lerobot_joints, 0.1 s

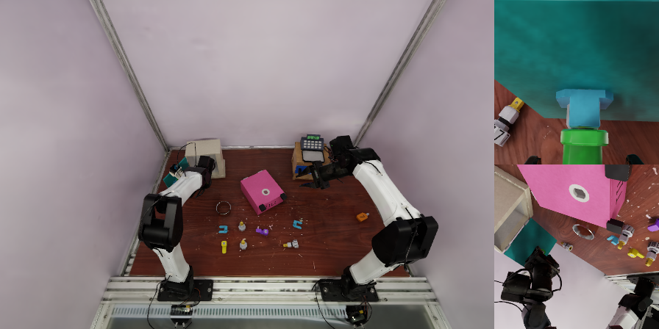R joints 9 93 93 -70 -45 77, 330 -140 247, 14 74 -66, -84 -26 -47, 30. L joints -9 103 74 -42 -46 -66, 395 364 115, 32 67 -66, 90 -44 -1, 53. Camera -112 59 873, 64 1 -77, 0 -100 -2
{"right_j1.pos": 9.3, "right_j2.pos": 93.0, "right_j3.pos": 92.8, "right_j4.pos": -69.5, "right_j5.pos": -45.3, "right_j6.pos": 77.3, "right_grip.pos": 31, "left_j1.pos": -9.0, "left_j2.pos": 103.1, "left_j3.pos": 73.8, "left_j4.pos": -42.4, "left_j5.pos": -46.1, "left_j6.pos": -65.7, "left_grip.pos": 55}

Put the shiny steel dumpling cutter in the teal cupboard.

{"right_j1.pos": 9.3, "right_j2.pos": 93.0, "right_j3.pos": 92.8, "right_j4.pos": -69.5, "right_j5.pos": -45.3, "right_j6.pos": 77.3, "right_grip.pos": 31, "left_j1.pos": -8.3, "left_j2.pos": 100.2, "left_j3.pos": 71.8, "left_j4.pos": -42.0, "left_j5.pos": -37.8, "left_j6.pos": -56.2, "left_grip.pos": 57}
